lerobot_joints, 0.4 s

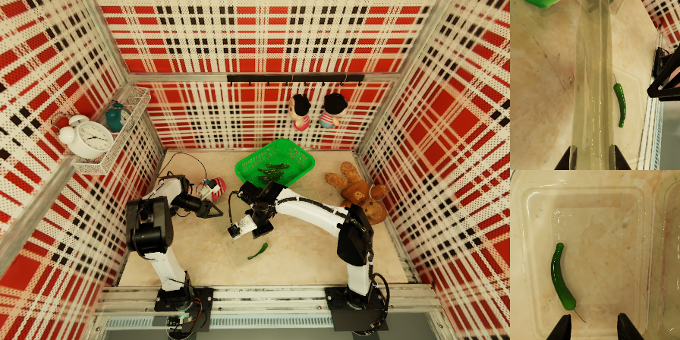R joints 55 114 99 -68 -12 -63, 203 58 120, -12 24 -96, 88 48 2, 37. L joints 6 105 70 -71 56 57, 286 199 119, -8 -85 -53, -63 -37 68, 26. Camera -118 59 880, 64 -1 -77, -1 -100 1
{"right_j1.pos": 55.2, "right_j2.pos": 113.9, "right_j3.pos": 99.1, "right_j4.pos": -67.5, "right_j5.pos": -12.3, "right_j6.pos": -62.9, "right_grip.pos": 39, "left_j1.pos": 5.9, "left_j2.pos": 105.5, "left_j3.pos": 69.7, "left_j4.pos": -71.2, "left_j5.pos": 55.5, "left_j6.pos": 56.8, "left_grip.pos": 28}

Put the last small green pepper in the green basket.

{"right_j1.pos": 56.5, "right_j2.pos": 113.5, "right_j3.pos": 98.6, "right_j4.pos": -68.2, "right_j5.pos": -12.8, "right_j6.pos": -62.3, "right_grip.pos": 40, "left_j1.pos": 5.9, "left_j2.pos": 105.5, "left_j3.pos": 69.7, "left_j4.pos": -71.2, "left_j5.pos": 55.5, "left_j6.pos": 56.8, "left_grip.pos": 28}
